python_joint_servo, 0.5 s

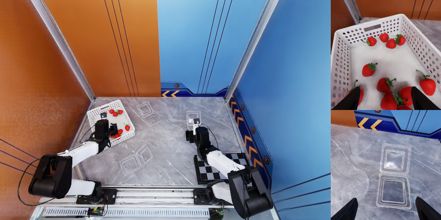R joints 16 71 25 15 11 0, 349 -241 125, 87 4 -49, 10 -99 10, 85. L joints -6 80 34 12 -19 -7, 382 315 122, 81 23 -53, 22 -97 -8, 74. Camera -132 -66 892, 65 1 -76, 1 -100 -1
right.servo_j([0.282, 1.237, 0.435, 0.266, 0.196, 0.007])
right.gripper.move(0.085)
left.servo_j([-0.111, 1.399, 0.587, 0.206, -0.335, -0.122])
left.gripper.move(0.074)

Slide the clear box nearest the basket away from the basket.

right.servo_j([0.542, 1.219, 0.596, -0.105, 0.284, 0.008])
right.gripper.move(0.084)
left.servo_j([-0.114, 1.467, 0.849, -0.296, -0.283, -0.278])
left.gripper.move(0.061)
